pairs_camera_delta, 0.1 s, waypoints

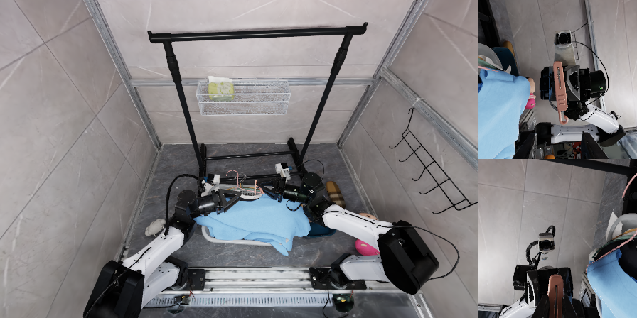R 83 101 741, -95 -19 23, 10 53 84, 12. L -7 139 717, 95 -25 20, 5 -50 -87, 35. Camera 890, -1 -65 -76

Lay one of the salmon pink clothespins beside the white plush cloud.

R: position x=-11 y=+5 z=-1 rotation rx=+0.7 ry=-3.8 rz=+0.9 grip=-12 | L: position x=+15 y=+5 z=-3 rotation rx=-1.3 ry=+3.2 rz=+1.3 grip=-1
